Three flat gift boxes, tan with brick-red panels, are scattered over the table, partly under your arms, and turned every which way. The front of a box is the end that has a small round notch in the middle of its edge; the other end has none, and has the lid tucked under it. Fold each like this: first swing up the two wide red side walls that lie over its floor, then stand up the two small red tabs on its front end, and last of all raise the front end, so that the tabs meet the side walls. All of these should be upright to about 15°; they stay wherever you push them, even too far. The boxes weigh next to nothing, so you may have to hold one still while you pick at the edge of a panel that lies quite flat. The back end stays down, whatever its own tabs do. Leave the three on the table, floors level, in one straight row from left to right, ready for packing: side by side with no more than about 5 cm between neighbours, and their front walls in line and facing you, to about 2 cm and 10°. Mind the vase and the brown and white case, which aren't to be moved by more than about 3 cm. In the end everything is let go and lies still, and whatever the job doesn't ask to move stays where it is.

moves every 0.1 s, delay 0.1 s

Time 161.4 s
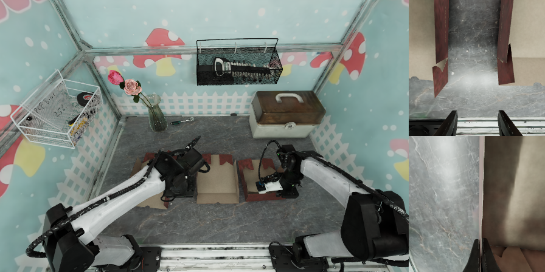C552 R580687313495599489494511599001 L478666308500599517600500501047

R489492530512504505500 L454500502507506501500
R490493530512504505500 L455501502508507501500
R490495530512504505500 L456502502507507502500
R490496530512504505500 L456503502507507502500
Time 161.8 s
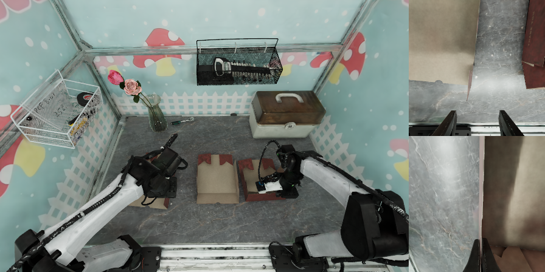C552 R580687313495599489495511599001 L464666309499598521600501501047

R490497530512504505500 L457504502507508502500
R490498530512504505500 L458506501507508501500
R490498530512504505500 L460506501507509501500
R490498530512504505500 L462507501508510500500
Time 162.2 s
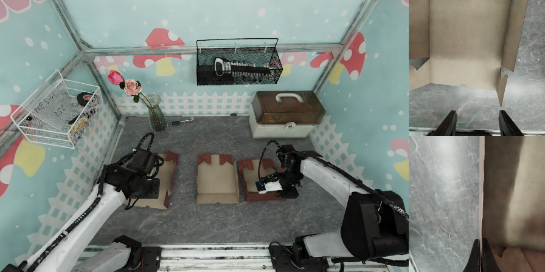C552 R580687313495599489495511599001 L448668309496597525600503502047

R490498530512504505500 L464507502508511500500
R490498530512504505522 L465508501508512500500
R490498529512503505522 L466509503508512500500
R492496525510502505515 L468510503509513500500
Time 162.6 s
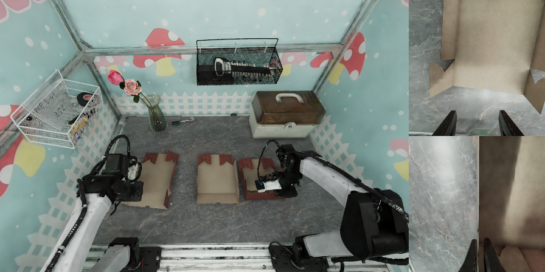C552 R580688315494599492497508600014 L432670308495596529600505502047

R493494517507500504500 L468511503510513500500
R495493511505499503500 L469511504511513501500
R497493507503499502500 L469511505511513501500
R499480503 L483506507510513501500
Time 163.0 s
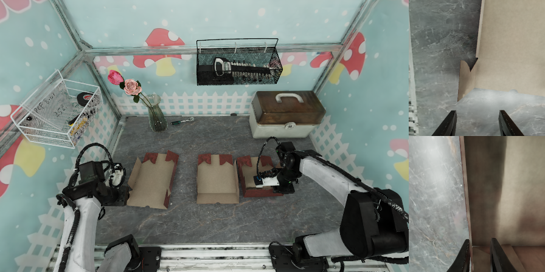C552 R578688320491600499499501600022 L417675306495594533600505501047

R500466501 L496503509508512501500
R500465498 L506499509507511500500
R499461492 L507499507506508499500
R498459486496499499500 L507500505505506499500
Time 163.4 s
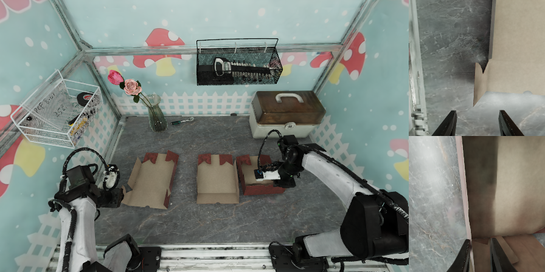C552 R577680324490599503499497600022 L414676307496593536600506496047

R498465485496499499500 L506500505505505499500
R486471483499499499522 L505500504504503499500
R476479478501500499522 L503498503503502500500
R472481479503500499511 L502498502
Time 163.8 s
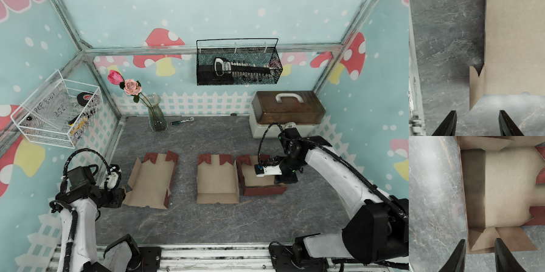C552 R573670323489599504497496600038 L415676308498592539599506492047

R471482482506502499518
R471485484508504498518
R473488487508504497509
R473492488509505497500
